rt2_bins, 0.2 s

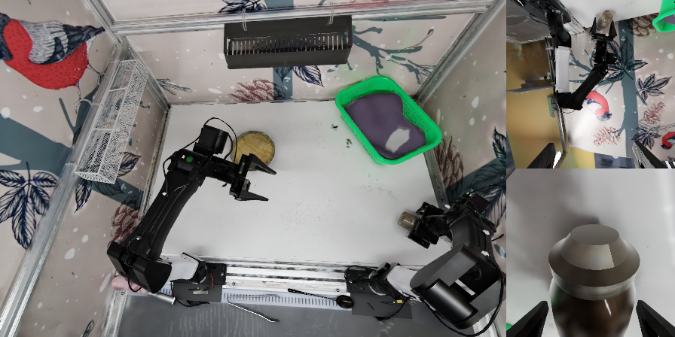R 189 -443 32, 19 8 -98, -87 48 -13, 88. L 221 48 324, -24 -94 -25, 96 -26 8, 72. Camera 5 10 925, 40 12 -91, 5 -99 -11

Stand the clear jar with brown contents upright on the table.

0 128 128 129 128 128 128 18 128 128 128 128 128 128 62
